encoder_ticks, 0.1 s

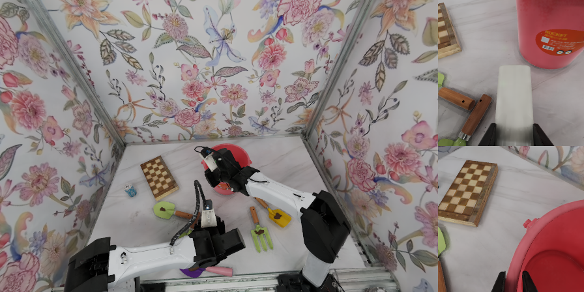R joints 40 104 79 -14 -2 -1, 394 32 176, 58 53 -62, 66 -75 -2, 16. L joints -74 93 60 -42 -53 -69, 215 34 129, 82 6 -57, 6 -100 -1, 33. Camera -58 -13 822, 68 -1 -73, -5 -100 -3
2506,3228,2952,1887,2025,2042,16,1202,3101,2736,1576,1446,1259,33

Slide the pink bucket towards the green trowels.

2530,3253,2985,1884,2059,2054,0,1202,3101,2736,1576,1446,1259,0
